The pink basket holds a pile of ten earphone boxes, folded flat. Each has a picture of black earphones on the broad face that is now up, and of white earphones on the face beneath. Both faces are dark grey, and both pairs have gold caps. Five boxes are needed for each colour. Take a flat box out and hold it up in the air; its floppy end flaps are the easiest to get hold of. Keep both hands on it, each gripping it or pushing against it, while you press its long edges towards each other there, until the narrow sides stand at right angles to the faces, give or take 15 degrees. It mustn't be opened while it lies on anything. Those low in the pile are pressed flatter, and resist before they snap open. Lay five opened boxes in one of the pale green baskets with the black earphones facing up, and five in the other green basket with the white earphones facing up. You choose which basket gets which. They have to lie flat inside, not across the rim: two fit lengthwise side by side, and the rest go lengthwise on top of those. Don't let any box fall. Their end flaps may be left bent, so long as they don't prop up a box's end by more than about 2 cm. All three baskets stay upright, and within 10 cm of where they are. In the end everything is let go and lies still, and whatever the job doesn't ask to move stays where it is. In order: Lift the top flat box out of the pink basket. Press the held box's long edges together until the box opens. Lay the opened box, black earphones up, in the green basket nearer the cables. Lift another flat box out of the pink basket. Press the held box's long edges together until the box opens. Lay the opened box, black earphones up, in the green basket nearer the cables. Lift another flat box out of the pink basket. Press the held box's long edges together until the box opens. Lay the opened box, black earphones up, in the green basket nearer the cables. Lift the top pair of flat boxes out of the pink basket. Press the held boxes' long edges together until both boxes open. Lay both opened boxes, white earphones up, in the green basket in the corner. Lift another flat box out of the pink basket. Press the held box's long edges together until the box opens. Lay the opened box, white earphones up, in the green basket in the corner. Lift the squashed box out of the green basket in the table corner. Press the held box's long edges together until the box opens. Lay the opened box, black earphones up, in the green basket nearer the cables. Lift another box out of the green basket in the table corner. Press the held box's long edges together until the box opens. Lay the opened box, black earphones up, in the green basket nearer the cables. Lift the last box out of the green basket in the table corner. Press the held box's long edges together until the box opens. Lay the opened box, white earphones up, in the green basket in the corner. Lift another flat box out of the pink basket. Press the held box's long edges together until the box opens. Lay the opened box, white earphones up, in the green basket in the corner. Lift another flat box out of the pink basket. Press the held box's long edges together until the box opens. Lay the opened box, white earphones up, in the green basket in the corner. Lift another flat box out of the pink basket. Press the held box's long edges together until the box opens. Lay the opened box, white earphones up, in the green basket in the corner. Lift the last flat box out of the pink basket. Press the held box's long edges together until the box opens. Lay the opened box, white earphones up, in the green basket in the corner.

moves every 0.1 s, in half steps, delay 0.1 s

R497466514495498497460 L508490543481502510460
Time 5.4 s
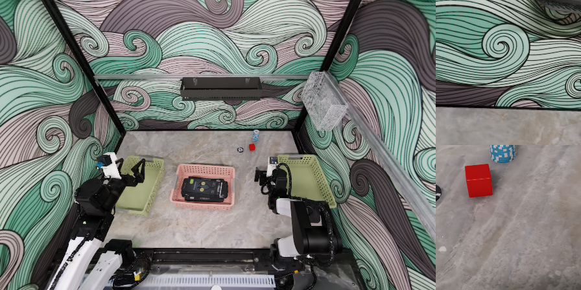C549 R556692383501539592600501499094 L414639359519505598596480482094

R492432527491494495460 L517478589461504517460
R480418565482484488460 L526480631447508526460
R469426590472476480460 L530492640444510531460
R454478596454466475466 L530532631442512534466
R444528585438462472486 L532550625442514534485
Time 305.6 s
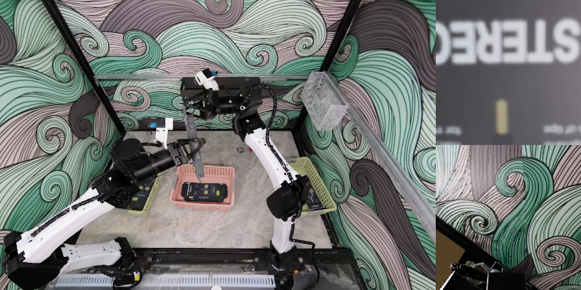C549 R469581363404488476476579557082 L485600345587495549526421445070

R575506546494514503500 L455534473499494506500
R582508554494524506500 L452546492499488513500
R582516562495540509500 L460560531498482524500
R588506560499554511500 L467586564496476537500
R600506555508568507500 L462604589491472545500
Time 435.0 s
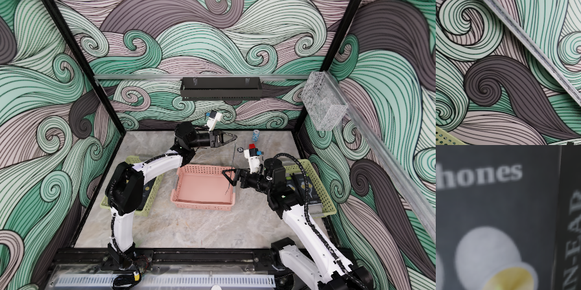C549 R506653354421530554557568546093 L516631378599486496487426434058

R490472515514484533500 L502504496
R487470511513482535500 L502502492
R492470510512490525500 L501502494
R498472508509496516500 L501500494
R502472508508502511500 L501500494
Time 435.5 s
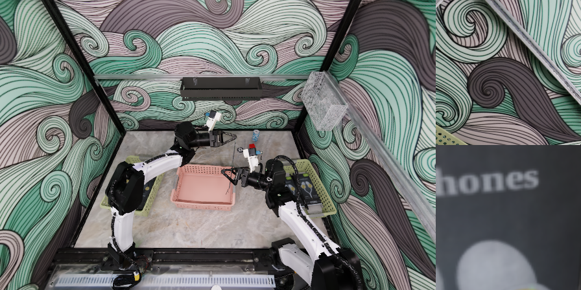C549 R503653355412515544539575554093 L515631379599486497487425435058

R506476510508504507500 L500500496
R504480509506504506500
R504482509507504504500
R503486506505504503500
R502490505504504502500
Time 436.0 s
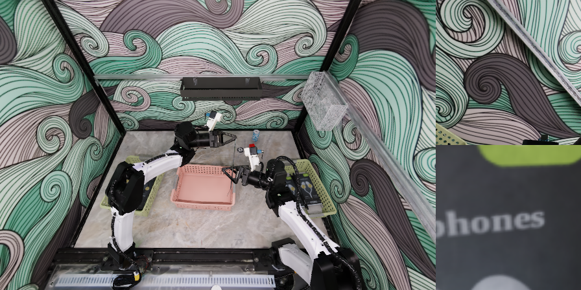C549 R503651355411511545537575555093 L515631378599487495486425436058

R503494504
R501496503
hold
hold
hold
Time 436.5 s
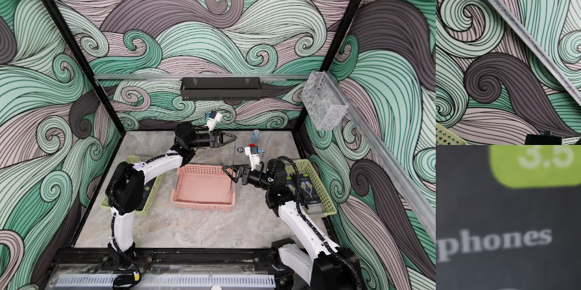C549 R504650356412510546537575555093 L515632378599487495486424436058

hold
hold
R501498498502498501495
R502498496501496503495
R503498495502492508492
R504500493502490513492
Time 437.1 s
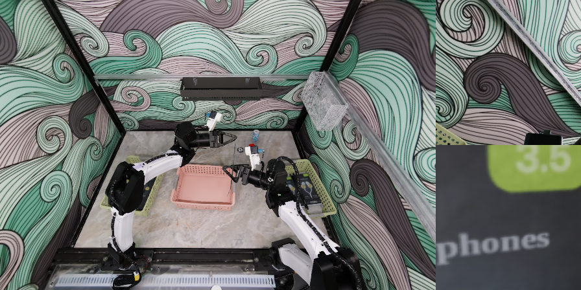C549 R504650356412509546537574555088 L515632378599487495486425436058

R506504494503484515492
R505504496502482517492
R506506497504480518492
R503508495501478519492
R504502493504480518492
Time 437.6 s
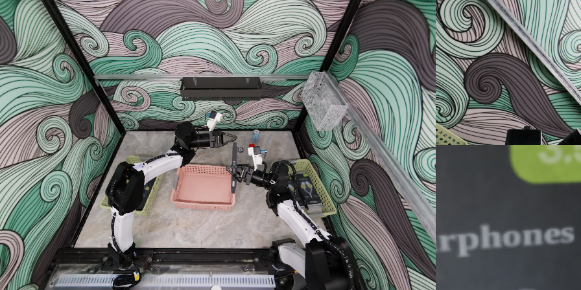C549 R506651357409500541526577558076 L516632378599486495486425435058

R502496492505482516492
R504496493503488511492
R502496492502492505492
R499498490501494503495 L498498495
R497500489501492503495 L499498493
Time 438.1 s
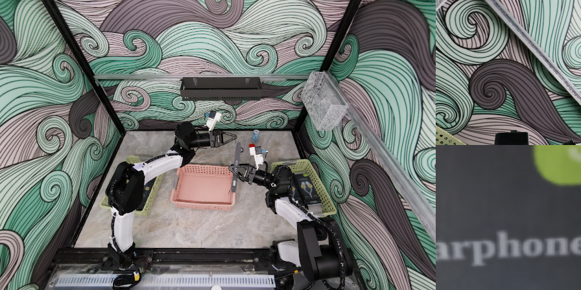C549 R507651357407492535517577561070 L515631379599486498488426434058

R496500491502492501506 L499500493
R496500491500494500500 L499498493
R496502491501494498500 L499498493
R497502494 L500498496
R498500495 L499498497
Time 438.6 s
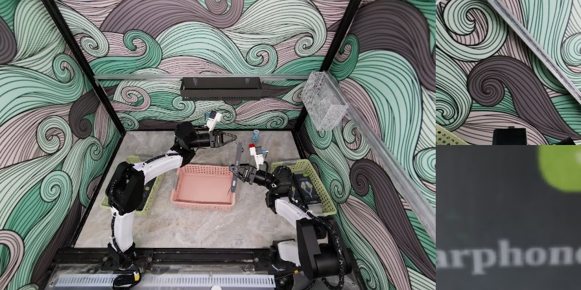C549 R507650357406491534515577562070 L516632378599487496487425435058

R499500497
L501496503
L501496503
L500496504
R493504501 L500496504
R484506500 L500496504
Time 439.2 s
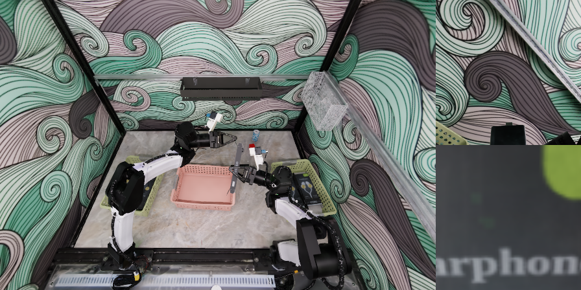C549 R507651356406491532514577562070 L516632378599487494486425435058

R477506501 L501496503
R474508502 L501496503
R482506504 L501496503
R491506504 L500496504
R495506504 L500496504
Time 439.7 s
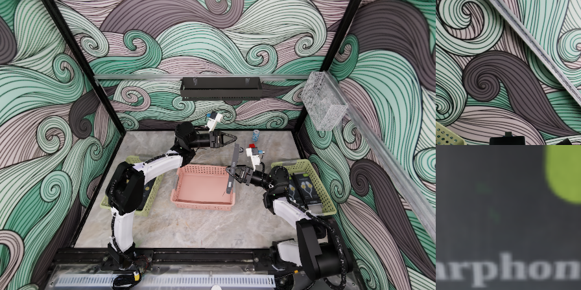C549 R504651356406491532514578561070 L516632377599487494486424436058

R495506504 L501496503
R495506504 L501496503
R495506504 L501496503
R495506504 L498498504
R498506504 L500498504
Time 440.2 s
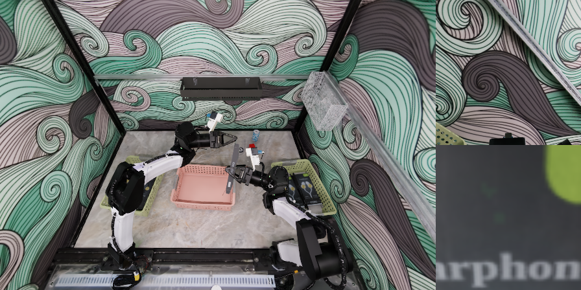C549 R503651356406491532514577562070 L516632377599487494486425436058

R500506504
R500506504 L500498504
R501506503 L500498504
R501504503 L500498504
R501504503 L500498504
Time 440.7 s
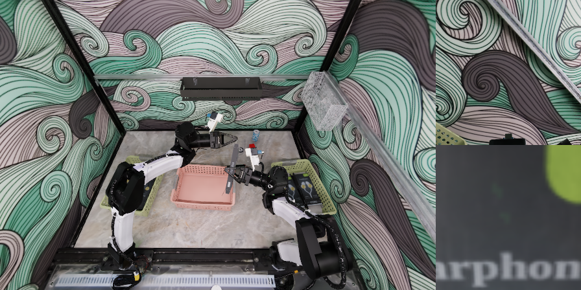C549 R503651356406491532514576563070 L516632377599487493486426435058

R501504503 L500498504
R501504503 L500498504
R501504503 L500498504
R501504503 L500500504
R499504502 L498500504
R499504502
R500504500
R500504500
R500502500 L498496504498498499533
R500500500 L498494504498498499533
R499498497 L499496497502502501520
R501490494 L500504488504508502500
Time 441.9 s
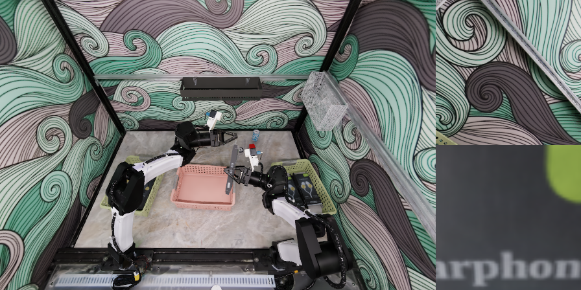C549 R502653356406494532515578560070 L516630379599485499488424436089

R502494485505500503500 L501508487503510504500
R499500477507502504500 L500508488503512504500
R531498481507504504500 L482516488504512505500
R564486487511508504500 L462528486504512505500
R586476531514524499500 L451534485502512508500
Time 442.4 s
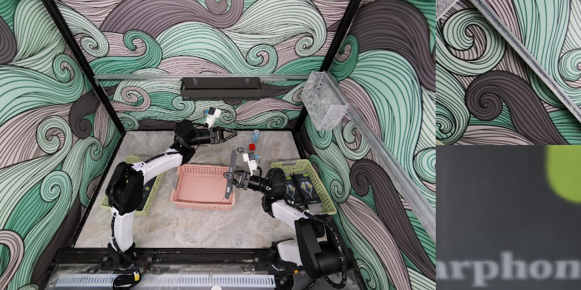C549 R503659354405497532516581556070 L515628381599484501488424436089

R586476564513536493500 L447532480504512509500
R584486597506546481500 L454514472509512512500
R590490623502556471500 L458504468513512514500
R605498629496560461500 L466506467515510518500
R616516621487562454500 L468518471515508522500
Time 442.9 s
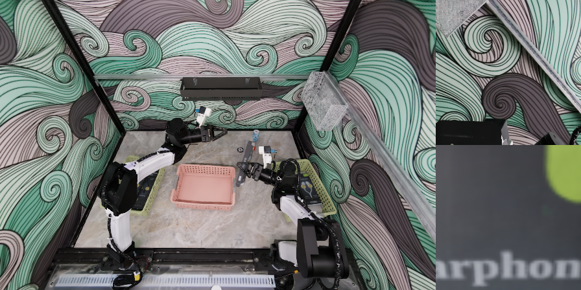C549 R520658369416505554537577551070 L506629385599487506494424435089

R625530596479558447500 L470530472512508527500
R628534578475552443500 L470536472511508529500
R635538549468544439500 L467534468511508529500
R637542530461538435500 L466528463512510527500
R641550498454530431500 L464522457513512526500
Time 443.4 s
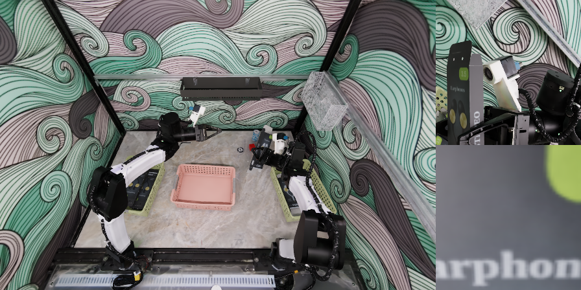C549 R542662387444537574574563524070 L499630386599500512508427432089

R641558473448522428500 L462518456513512526500
R638570441440510430500 L463514452513514526500
R634576419433502431500 L460514448513514526500
R623576394429490438500 L459514443512516525500
R613574378426482443500 L458516440512516525500
